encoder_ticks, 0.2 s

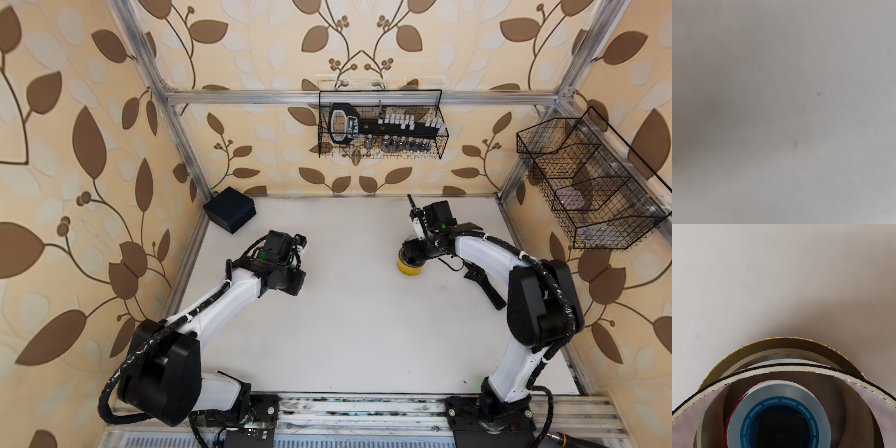R joints 15 104 73 -30 -2 -4, 418 -182 97, 45 16 -88, 34 -94 0, 80. L joints -21 78 51 -34 2 3, 305 182 120, 44 -20 -88, -41 -91 0, 22. Camera -138 55 888, 64 1 -77, 1 -100 -1
2220,3231,2874,1706,2029,2001,80,1804,2930,2632,1658,2065,2083,22

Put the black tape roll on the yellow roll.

2221,3255,2872,1727,2028,2001,40,1804,2930,2632,1658,2065,2083,21
